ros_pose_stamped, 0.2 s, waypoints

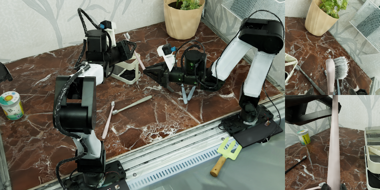R 259 -9 167, 67 73 -7, 72 -68 -17, 14. L 311 37 253, 47 -85 -25, -64 -52 57, 38. Camera -590 402 968, 65 -30 -70, -42 -91 0
right_pose: {position: {x: 0.2595, y: -0.0093, z: 0.1666}, orientation: {x: -0.694, y: -0.236, z: -0.597, w: 0.327}}
right_gripper: {position: 0.0143}
left_pose: {position: {x: 0.3114, y: 0.0370, z: 0.2532}, orientation: {x: 0.771, y: -0.171, z: 0.406, w: 0.459}}
left_gripper: {position: 0.0384}

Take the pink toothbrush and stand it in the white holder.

right_pose: {position: {x: 0.2595, y: -0.0094, z: 0.1667}, orientation: {x: -0.694, y: -0.235, z: -0.597, w: 0.327}}
right_gripper: {position: 0.0000}
left_pose: {position: {x: 0.3114, y: 0.0370, z: 0.2532}, orientation: {x: 0.771, y: -0.170, z: 0.407, w: 0.459}}
left_gripper: {position: 0.0000}
